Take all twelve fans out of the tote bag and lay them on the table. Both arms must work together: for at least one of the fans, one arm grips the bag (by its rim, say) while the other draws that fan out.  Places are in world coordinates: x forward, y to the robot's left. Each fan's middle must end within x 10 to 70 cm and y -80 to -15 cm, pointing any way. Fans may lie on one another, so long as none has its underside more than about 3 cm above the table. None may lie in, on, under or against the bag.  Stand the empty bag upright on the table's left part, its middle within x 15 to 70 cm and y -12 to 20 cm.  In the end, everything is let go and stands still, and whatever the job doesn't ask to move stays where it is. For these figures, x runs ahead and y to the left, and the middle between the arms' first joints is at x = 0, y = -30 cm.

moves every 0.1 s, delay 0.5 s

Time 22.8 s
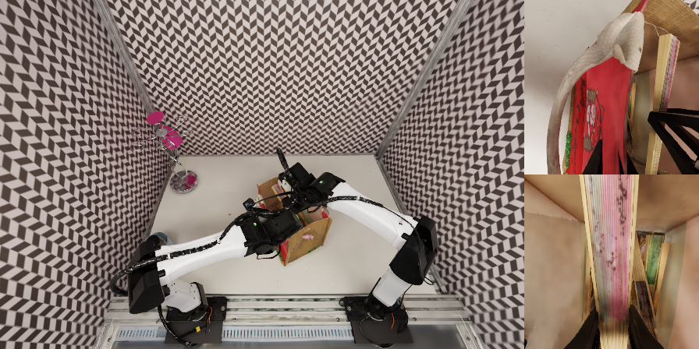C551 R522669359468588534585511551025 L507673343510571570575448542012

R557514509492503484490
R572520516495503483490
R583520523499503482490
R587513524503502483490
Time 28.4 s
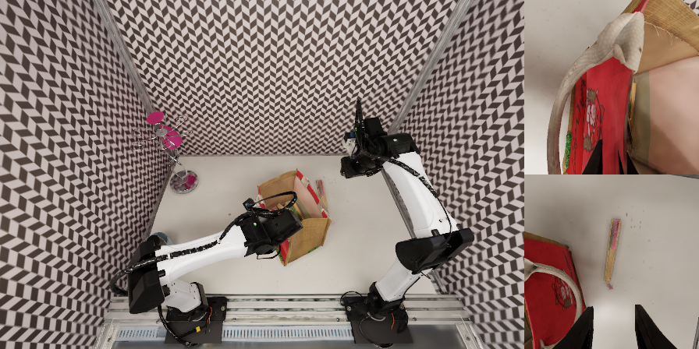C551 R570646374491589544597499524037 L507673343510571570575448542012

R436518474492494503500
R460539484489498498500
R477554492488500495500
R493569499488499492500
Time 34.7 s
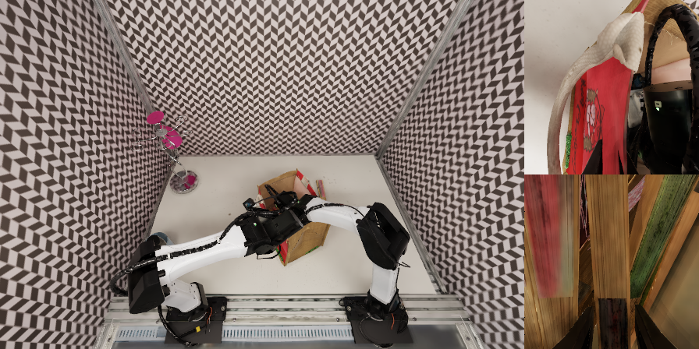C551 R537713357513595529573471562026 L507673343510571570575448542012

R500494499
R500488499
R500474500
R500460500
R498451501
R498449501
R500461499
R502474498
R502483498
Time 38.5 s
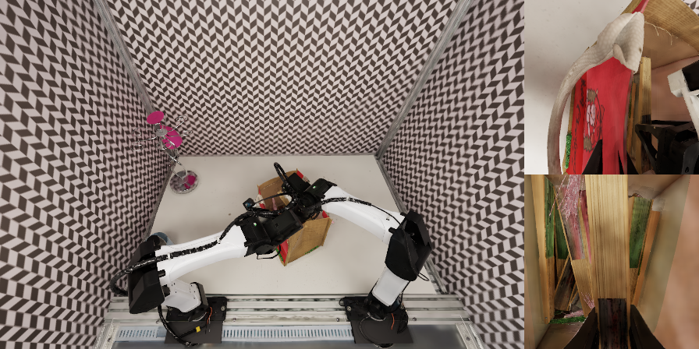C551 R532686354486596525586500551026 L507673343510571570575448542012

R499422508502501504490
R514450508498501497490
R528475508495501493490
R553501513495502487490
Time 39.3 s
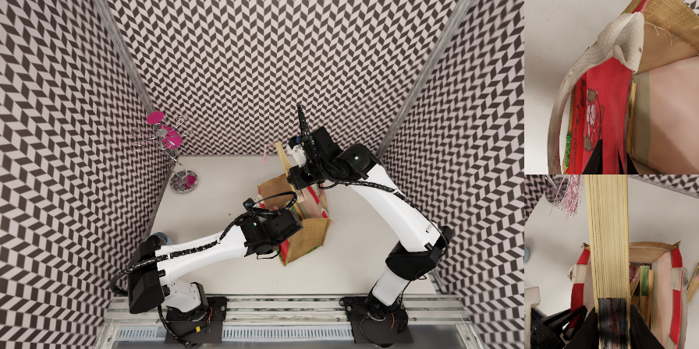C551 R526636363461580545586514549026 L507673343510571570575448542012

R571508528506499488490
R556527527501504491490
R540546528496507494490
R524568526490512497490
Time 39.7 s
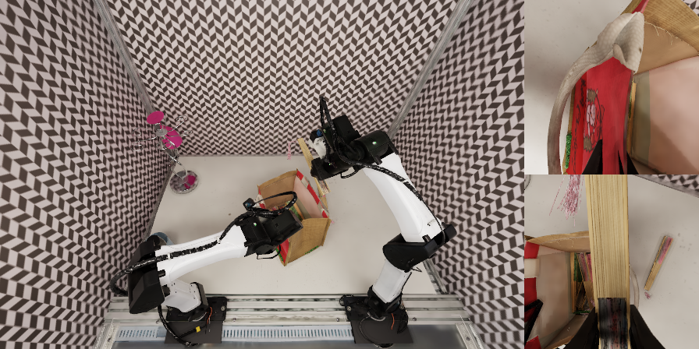C551 R550641372478587543591502541026 L507673343510571570575448542012

R516579527487517499490
R514586529485520500490
R516587529485523501490
R515585526487523501490
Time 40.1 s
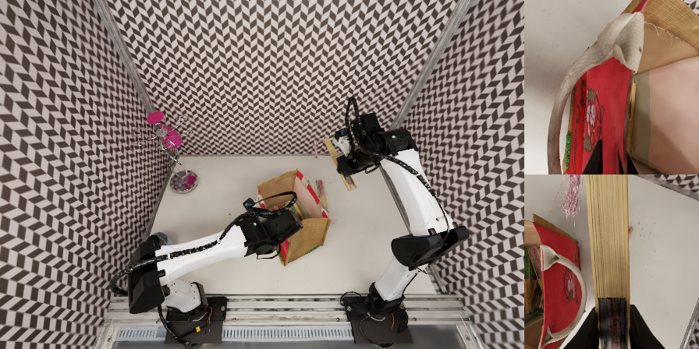C551 R573651378491591541594494535026 L507673343510571570575448542012

R514583523489521501490
R510576518493516500490
R508570515497511500490
R505556511500507500490
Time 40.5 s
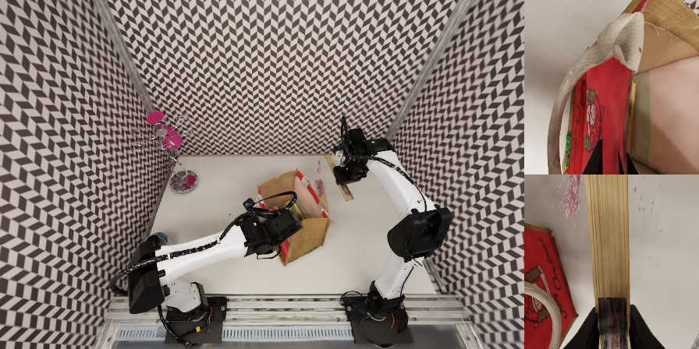C551 R577677383497597522598498521026 L507673343510571570575448542012

R503545511503504500490
R502534511504503500490
R502528509503502500490
R502523508
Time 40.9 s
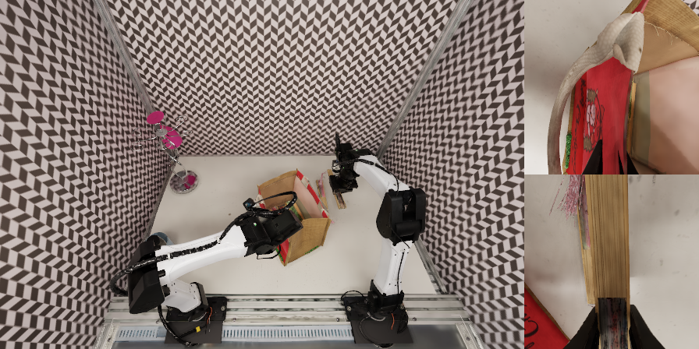C551 R581702387500600510600500505026 L507673343510571570575448542012

R502520505
R502516502
R503513500
R503511500
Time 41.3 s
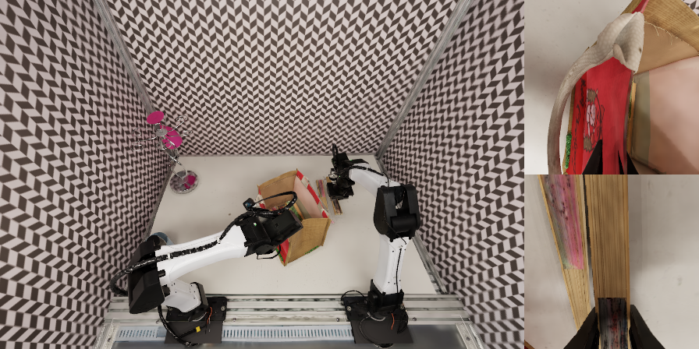C551 R581712389500599511600500503026 L507673343510571570575448542012

R503511499
R503511498
R503511498
R503510498
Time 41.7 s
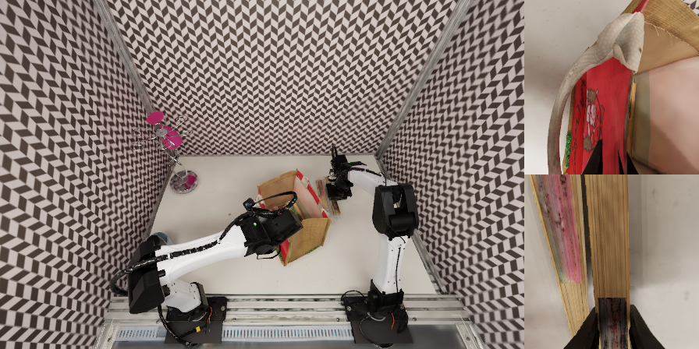C551 R581715390499599513600500503026 L507673343510571570575448542012

R502507498
R501502500
hold
hold
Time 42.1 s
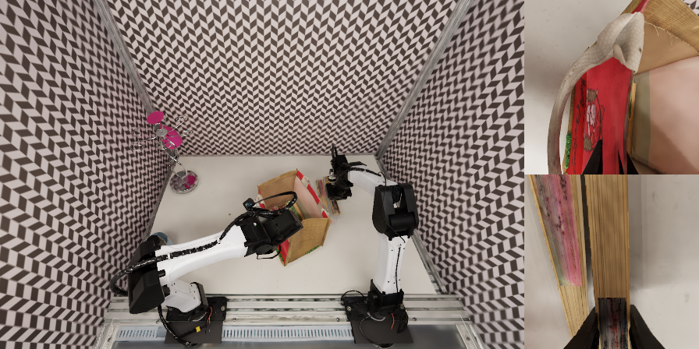C551 R581716390499599513600500503026 L507673343510571570575448542012

hold
R500499501500500500514
R500499501500500500514
R500493501500500500513
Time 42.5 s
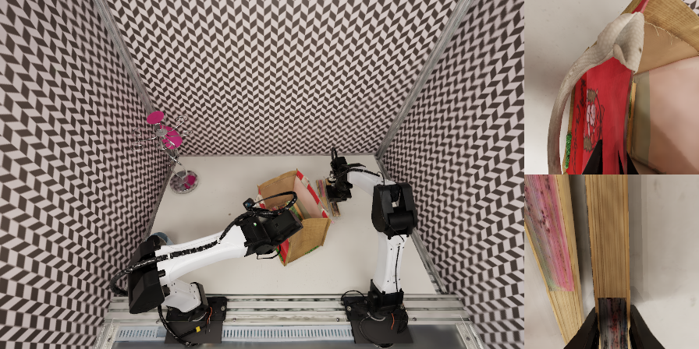C551 R581718390500599512600500502026 L507673343510571570575448542012

R500488501
R499469499502499500500
R499451497503499500500
R497425489507496501500
R494402484512493501500
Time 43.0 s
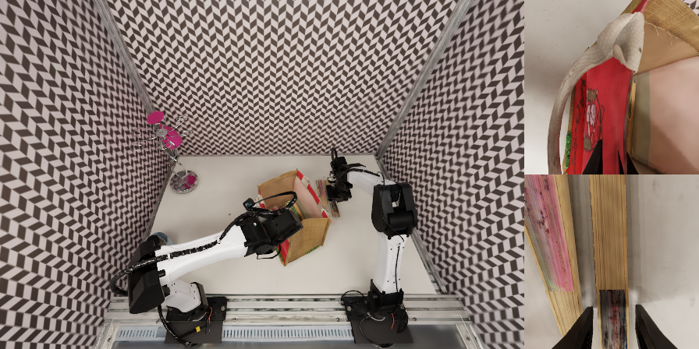C551 R581718390500599512600500501038 L507673343510571570575448542012

R493390478516490501500
R492392476516489501500
R490397471515487501500
R489401469513486500500
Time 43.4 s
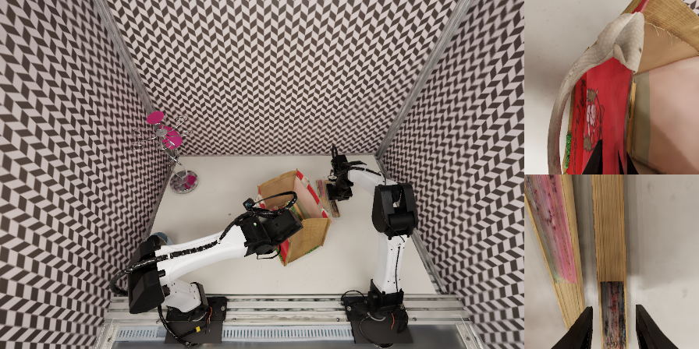C551 R582711389500599512600500501039 L507673343510571570575448542012

R485407465512486500500
R480411463511485501500
R461437457506485502531
R445461453501484503531
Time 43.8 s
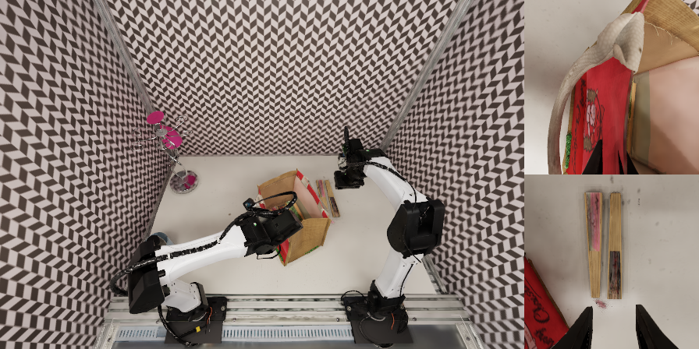C551 R580677385497595530600500508039 L507673343510571570575448542012

R432486451496485504516
R429496455494487504500
R428496458495490505500
R425496460496491506500
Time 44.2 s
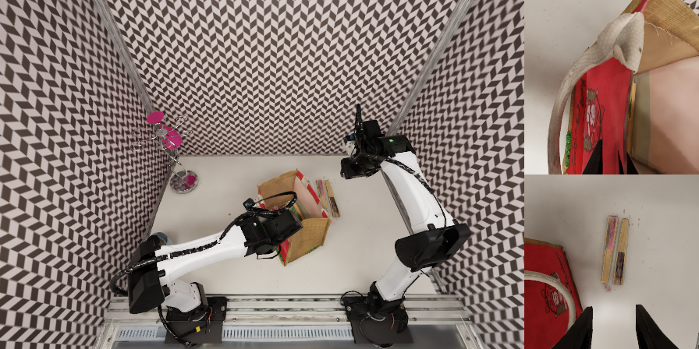C551 R574649378492590544598499520054 L507673343510571570575448542012

R432510466494493504500
R442523472491494502500
R465544483489498496500
R480561491487500493500
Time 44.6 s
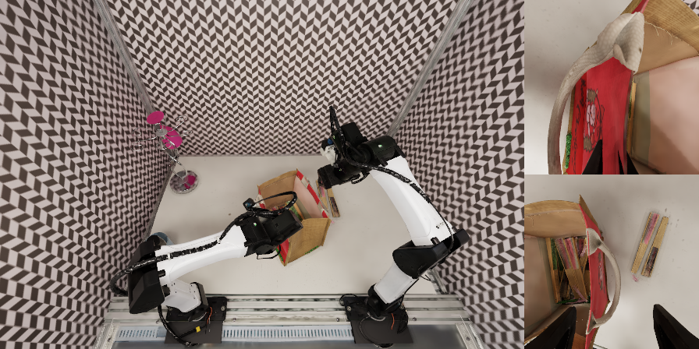C551 R550647363481591536592503539069 L507673343510571570575448542012

R491574497488500491500
R492576501490498492500
R490570504495493495500
R487564508499489498500
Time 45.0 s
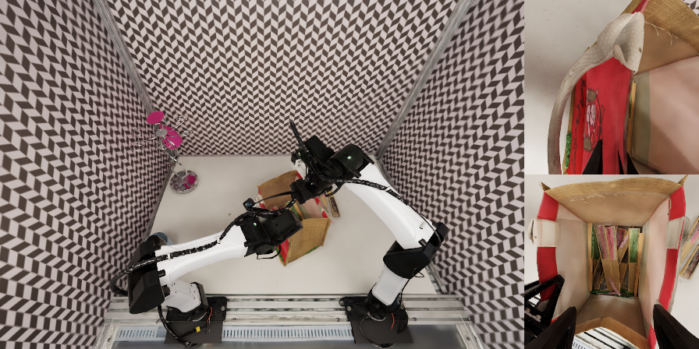C551 R529653353478594526587507548069 L507673343510571570575448542012

R486556509502487500500
R486551510503486501500
R486539510504487502500
R487530509504488502500
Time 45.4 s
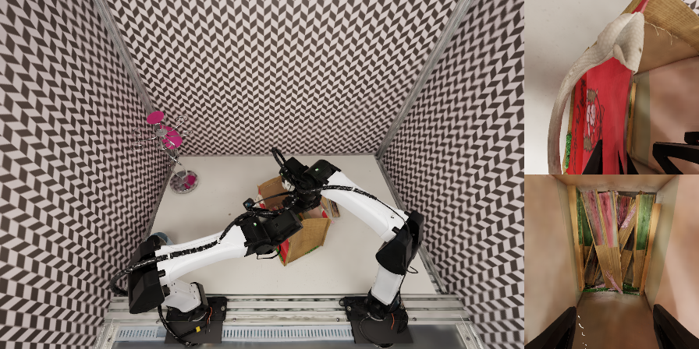C551 R530680351492599511588502547069 L507673343510571570575448542012

R490515507503491503500
R492506504503494502500
R495501501502496502500
R497501499501497501500
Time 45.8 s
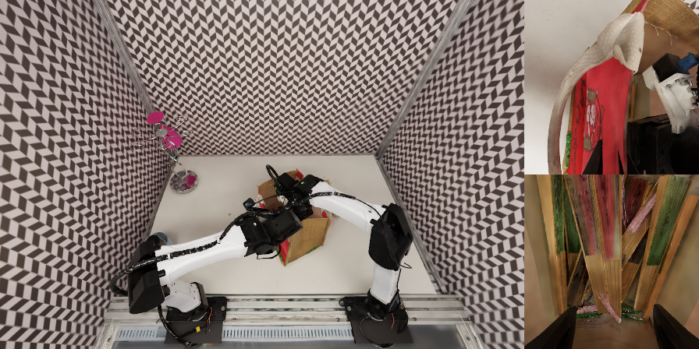C551 R528698352494599508583500556069 L507673343510571570575448542012

R498501498500497500500
R499500497500497500500
R499500497
R499500497
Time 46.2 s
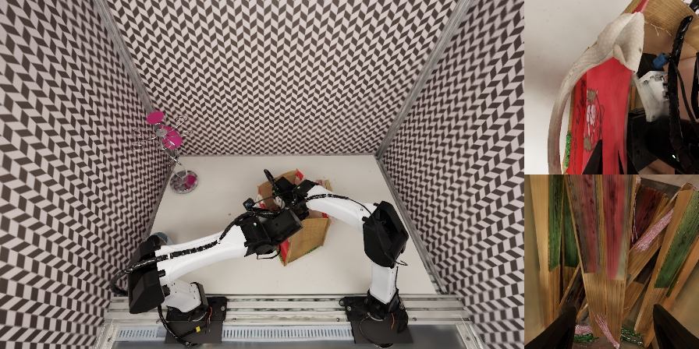C551 R526702355492599511580500559069 L507673343510571570575448542012

R499499498
R499498499
hold
hold
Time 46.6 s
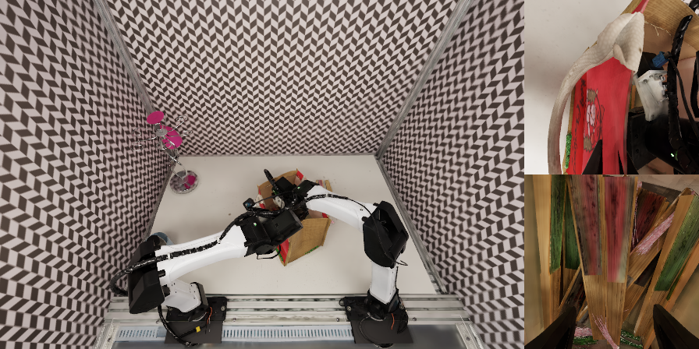C551 R526702355492599511579500561069 L507673343510571570575448542012

hold
hold
hold
hold
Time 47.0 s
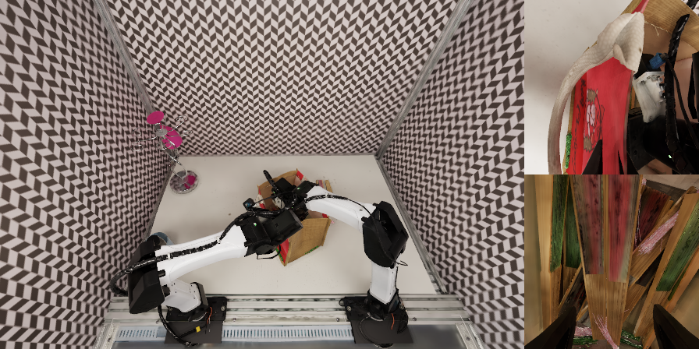C551 R526703354492599511579500562069 L507673343510571570575448542012

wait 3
R497503495500502500500
R495507491500503500500
R495511490500504500500
R496512493501504500500
R498517500502504501500
R499524503502503501500
R499524504502503501500
R498522506502502501500
R498516506
R499513505
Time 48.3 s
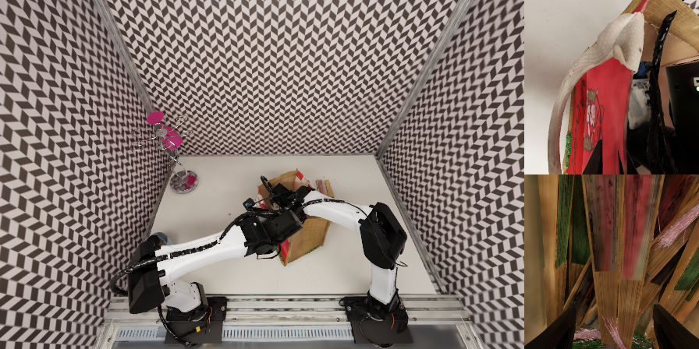C551 R524707350492599509579500561069 L507673343510571570575448542012

R500512503
R502511502499502498500
R502511502499502498500
R502510501
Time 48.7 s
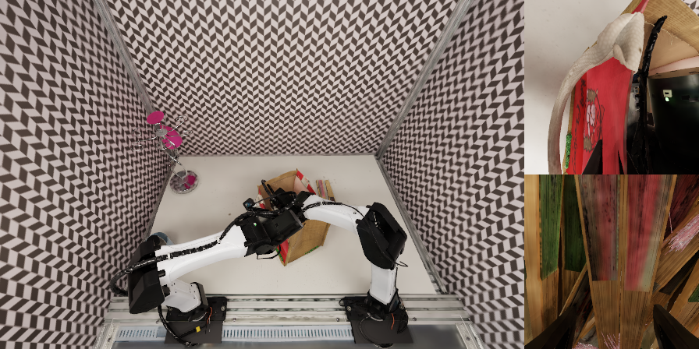C551 R524711350490599511580501561069 L507673343510571570575448542012

R502506501500501499460
R502506501500501499460
R502506499499501499460
R501506498498501499460
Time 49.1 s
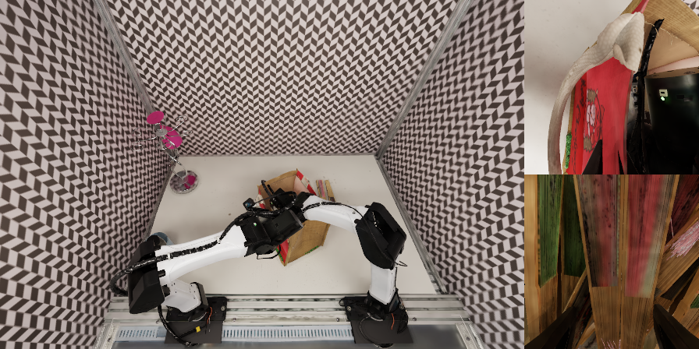C551 R524713350491599511580500560069 L507673343510571570575448542012

R501506497498500499460
R501506498498500499460
R501506498
R501506498
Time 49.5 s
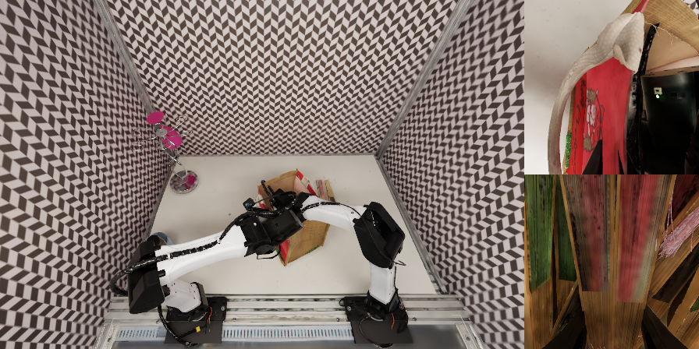C551 R524713351492599513580499559048 L507673343510571570575448542012

R501501498
R501495498
R501479498
R500463499
R500455499
R499451500
R501462498
R502470498
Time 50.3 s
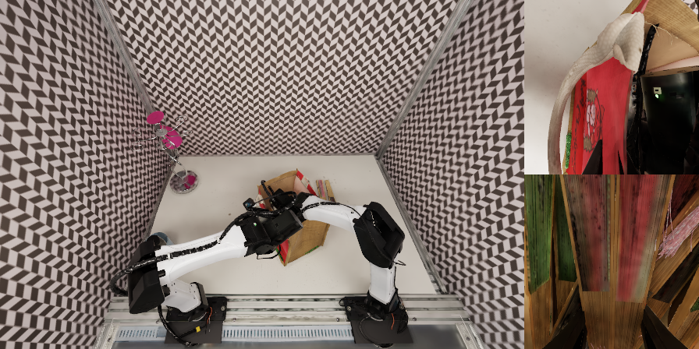C551 R524713351492599512581499559047 L507673343510571570575448542012

R502476498
R499476500503500503490
R498476501503500504490
R498475501503500504490
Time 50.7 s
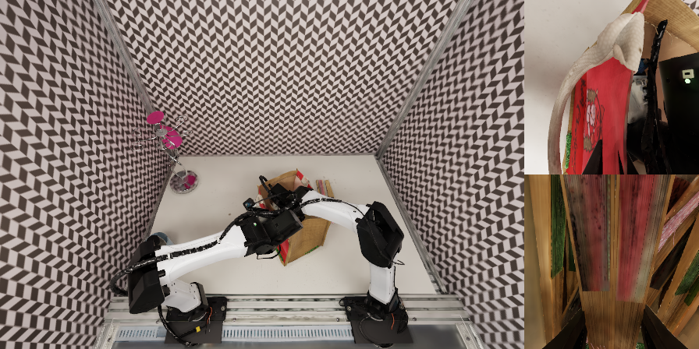C551 R524705352494599510581499559047 L507673343510571570575448542012

R498477501503500504490
R499481500502500502490
R501491498
R502500498
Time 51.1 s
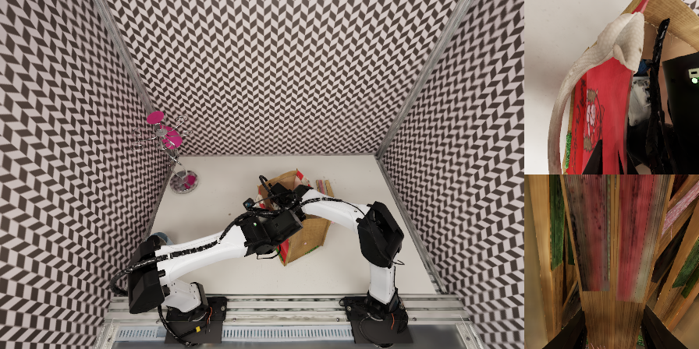C551 R525705351496600509581498559047 L507673343510571570575448542012

R502504498
R501504499
R501504499
R501504499
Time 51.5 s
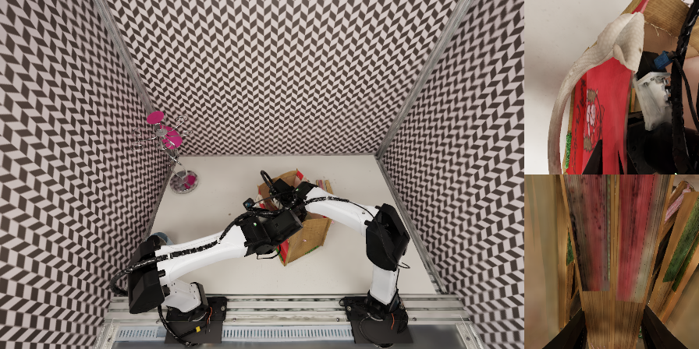C551 R524698352492599513581499559047 L507673343510571570575448542012

R501504499
R501504499
R501504499
R501504499
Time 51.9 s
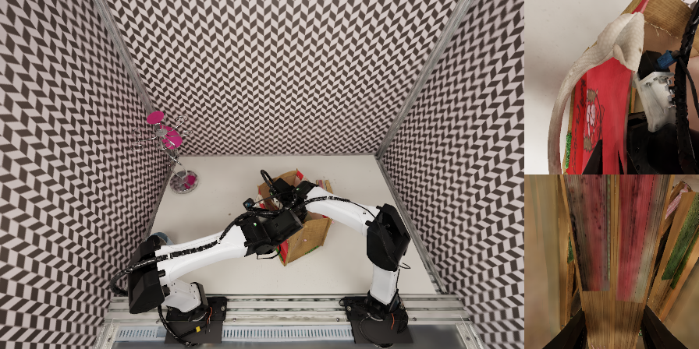C551 R524698352492599512581499559047 L507673343510571570575448542012

R501504499
R502499499500501500490
R502494499500502501490
R505482500503507506490
R507471501506511511490
R506448505512512518490
R503430509516511523490
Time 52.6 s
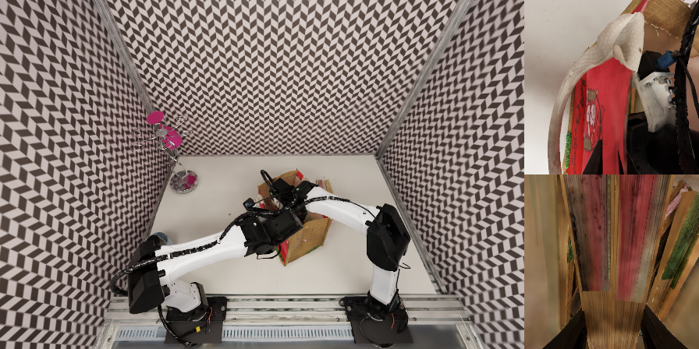C551 R524698351492599512581499559047 L507673343510571570575448542012

R496416515518507524490
R490412521519504523490
R488409524516502518490
R489404525514501515490
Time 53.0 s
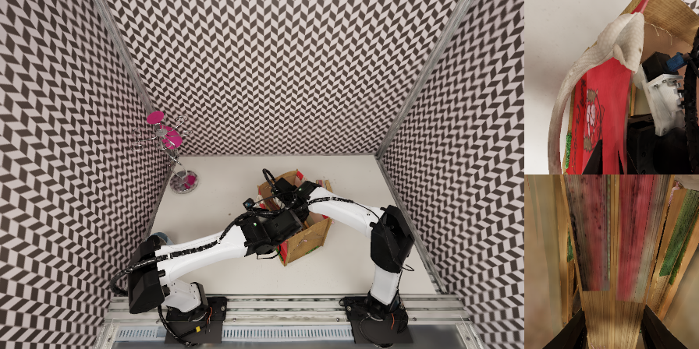C551 R526693352488598517585502553047 L507673343511571570575448542012

R495408519510500510490
R500424514505499505490
R518456512501499498490
R533477513500500493490
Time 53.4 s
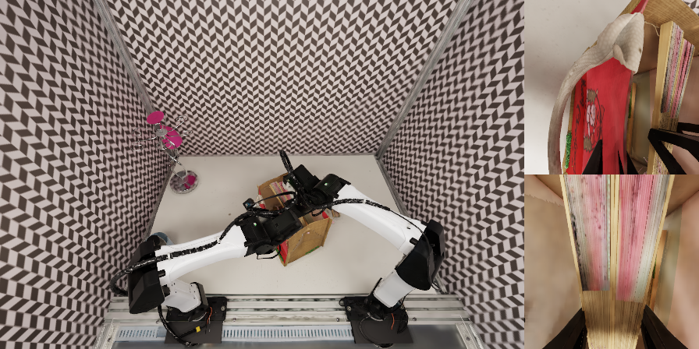C551 R526669355471590532587511548047 L507673343511571570575448542012

R557496519501501489490
R570500528505501488490
R578502534508500487490
R581496535511498487490
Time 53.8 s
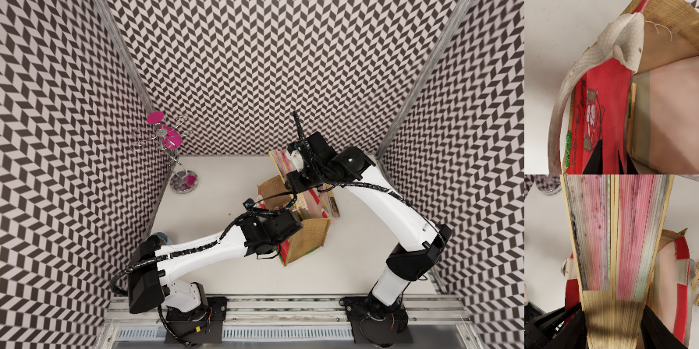C551 R524640362462583542586515548047 L507673343511571570575448542012

R572496533512498489490
R565500531511498490490
R551523530504503493490
R543542532500507496490
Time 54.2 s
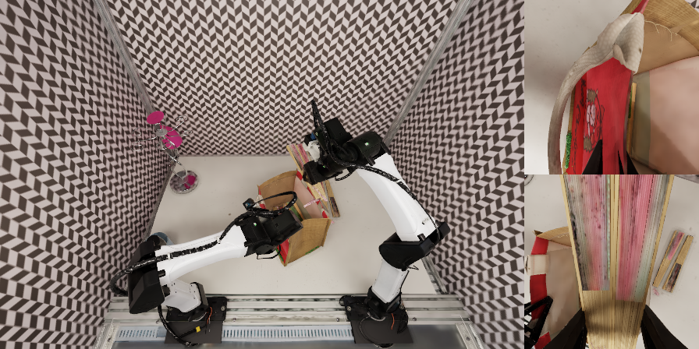C551 R547644369478590539591505541047 L507673343511571570575448542012

R536560532496512499490
R533569534494516500490
R530572537493518501490
R529573537493519501490
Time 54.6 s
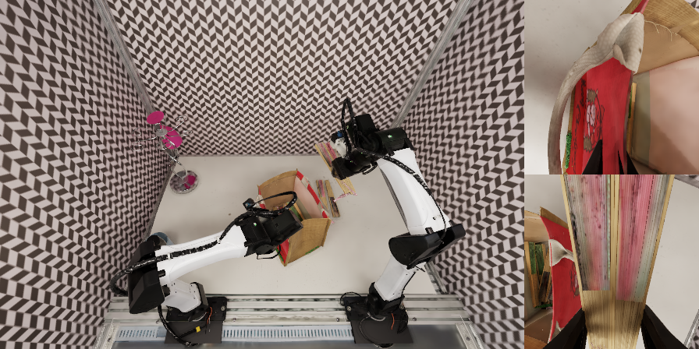C551 R571649376490592538593495536047 L507673343511571570575448542012

R529573534494518501490
R528573531495517501490
R522567527499512500490
R515562524503508500490
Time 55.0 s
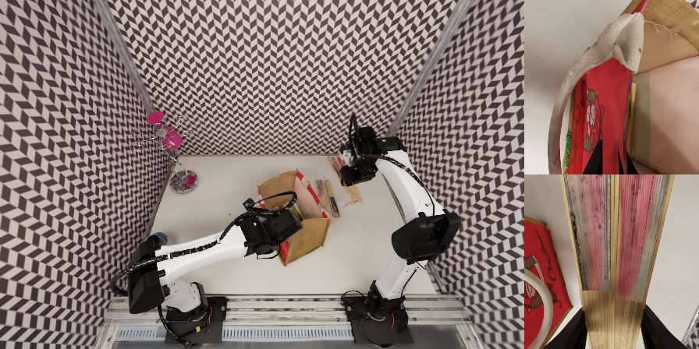C551 R583673380497598522597498522047 L507673343510571570575448542012

R509549520506504500490
R505538521508502500490
R504528522509501500490
R504522520509501500490
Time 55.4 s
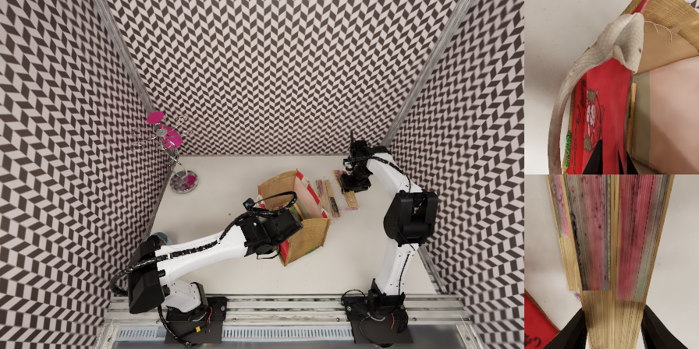C551 R592698386499600507600500505047 L507673343510571570575448542012

R504517516508500500490
R503513514507500500490
R503509513506500499490
R503507511505500499490
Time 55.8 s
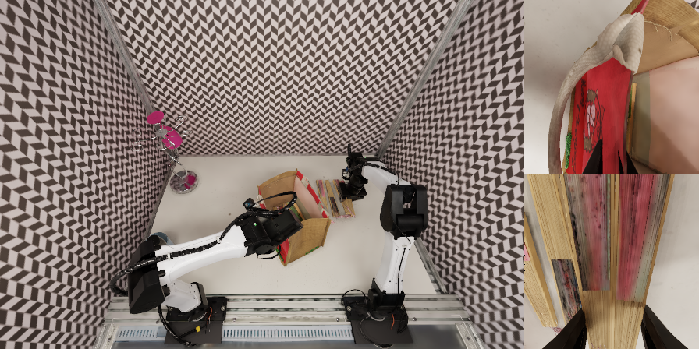C551 R594713387500600505600500502047 L507673343510571570575448542012

R503506509504500499490
R502506508503500500490
R502505507503500500490
R502505507503500500490
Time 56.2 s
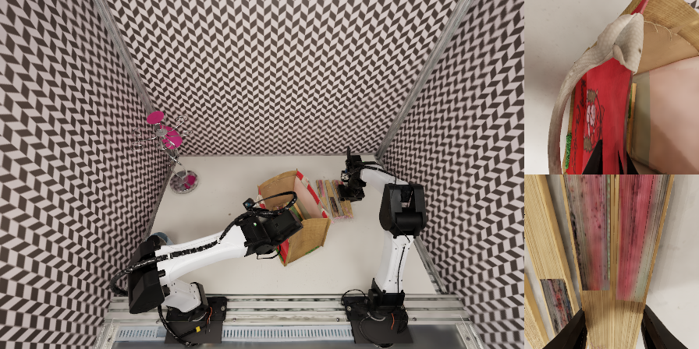C551 R594716389500600509600500501047 L507673343510571570575448542012

R502505506
R502504503
R502502501
R501501499
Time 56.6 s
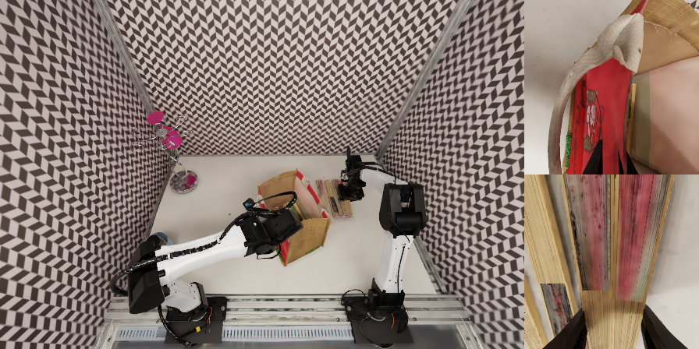C551 R594716389500600510600500501047 L507673343510571570575448542012

hold
R500501498
R500501498
R500501498
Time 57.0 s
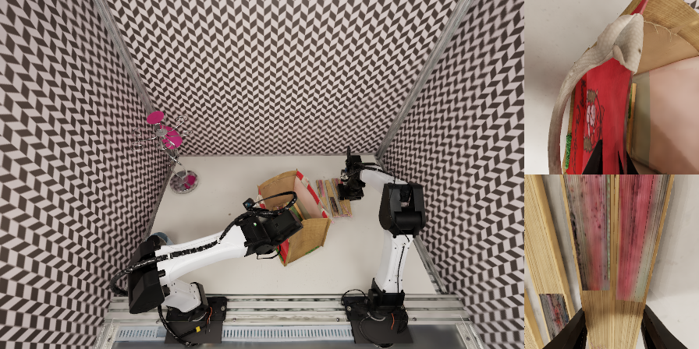C551 R595717391500599513600500501047 L507673343510571570575448542012

R500501498
R500501498
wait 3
R500500498499500500514
R500500498499500500514
R500493499499500500513
R500486501
R497464501503499500500
R495444502506498500500
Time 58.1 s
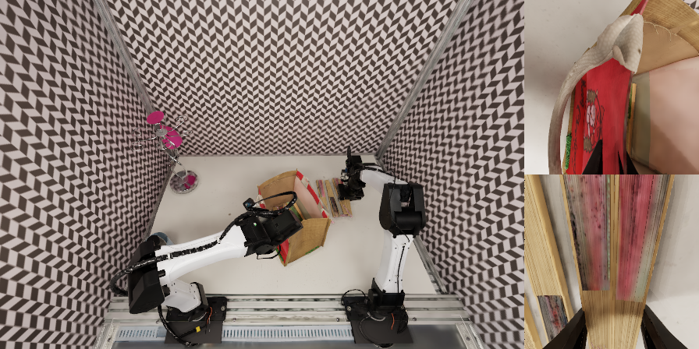C551 R595717391500599513600500501048 L507673343510571570575448542012

R487418498512495500500
R480396492517493501500
R474383486521491501500
R470382483521489501500
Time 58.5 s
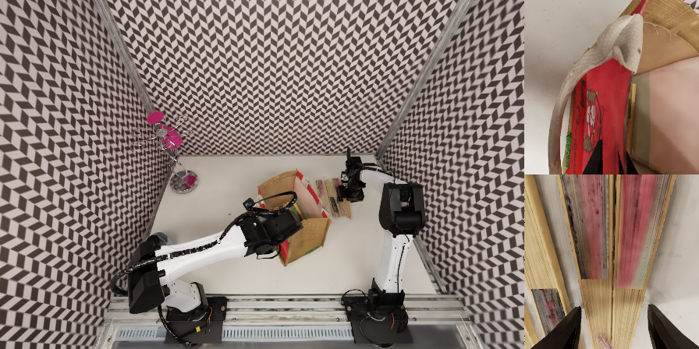C551 R595717388500600508600500501059 L507673343510571570575448542012

R470388479520489501500
R471394476518489501500
R468403472516489502500
R465408469515489502500
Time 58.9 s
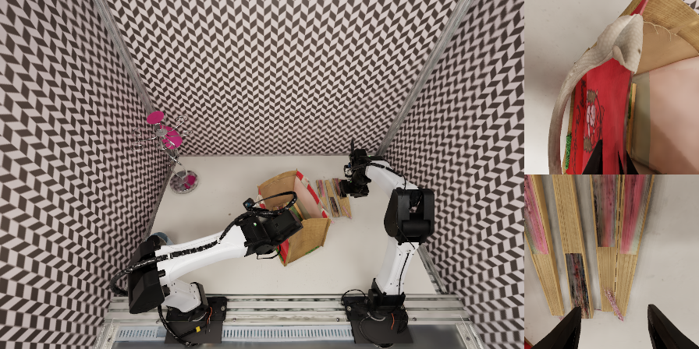C551 R591695385499599517600500506059 L507673343510571570575448542012

R451432464510489503460
R439453460505489504460
R431476457500489505460
R430486460499491506479
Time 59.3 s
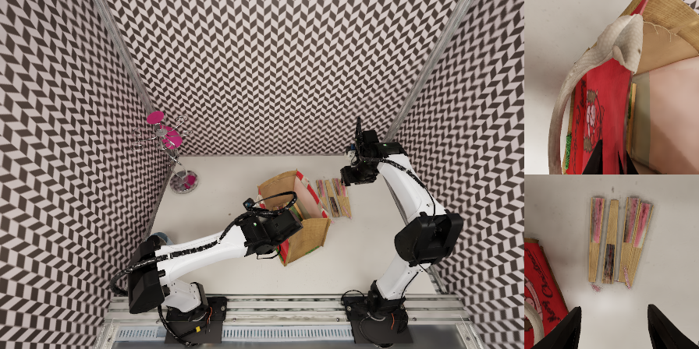C551 R582663380495594534599499517059 L507673343510571570575448542012

R428489463499493507493
R425490466500494508500
R431501473498496506500
R441514478496497504500
